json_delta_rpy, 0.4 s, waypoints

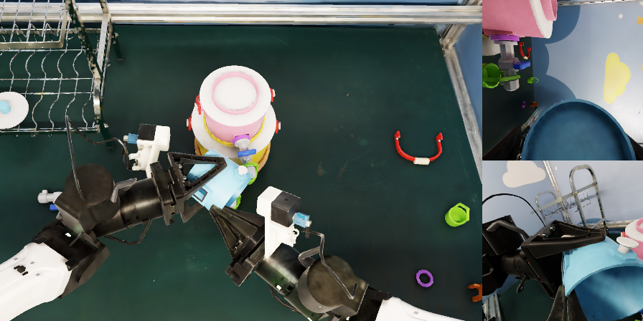R 208 -1 249, 68 74 5, 70 -62 -36, 4. L 268 4 234, 35 -94 -5, -2 -7 100, 88. Camera -4 4 866, 43 -6 -90, -3 -100 5

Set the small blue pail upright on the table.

{"right": {"position": {"x": 1.2, "y": -3.1, "z": -13.7}, "rotation": {"roll": -4.2, "pitch": -0.7, "yaw": -0.8}, "grip": 0.00}, "left": {"position": {"x": -11.7, "y": 21.7, "z": -5.6}, "rotation": {"roll": 0.5, "pitch": 4.2, "yaw": -0.1}}}
